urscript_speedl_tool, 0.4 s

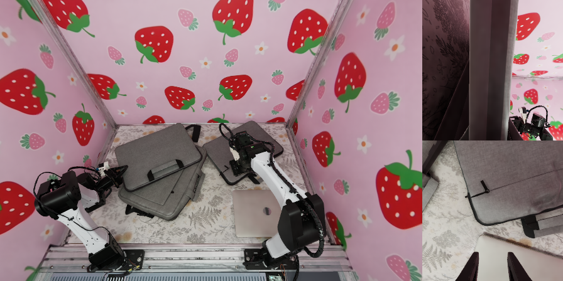R 111 729 419, -9 95 29, 95 -1 32, 35. L -448 805 475, 64 8 76, 7 -100 5, 24. Camera 879, -2 78 63, 100 2 0

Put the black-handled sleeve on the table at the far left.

speedl(in_tool([0.000, 0.000, 0.000, 0.00, 0.00, 0.00]), a=5) # right
rq_move(156) # right
speedl(in_tool([0.000, 0.000, 0.000, 0.00, 0.01, -0.01]), a=5) # left
rq_move(255) # left
